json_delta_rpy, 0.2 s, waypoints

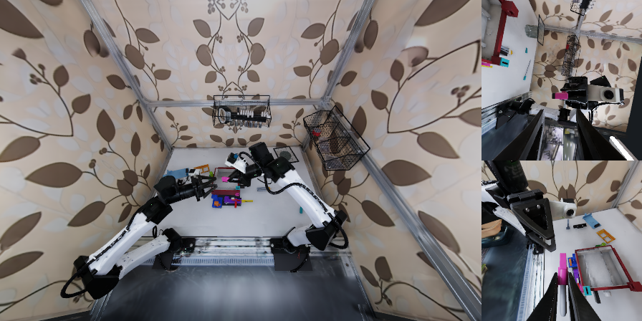R 209 -6 349, 2 85 -52, 98 -12 -16, 13. L 189 69 344, 41 -90 -11, 18 -4 98, 44. Camera -140 -64 896, 64 2 -77, 1 -100 -2

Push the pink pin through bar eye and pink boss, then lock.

{"right": {"position": {"x": -0.4, "y": 0.1, "z": 1.1}, "rotation": {"roll": -0.1, "pitch": -0.3, "yaw": -0.8}, "grip": 0.00}, "left": {"position": {"x": 0.9, "y": -1.1, "z": -0.7}, "rotation": {"roll": 0.1, "pitch": 0.4, "yaw": 0.1}}}
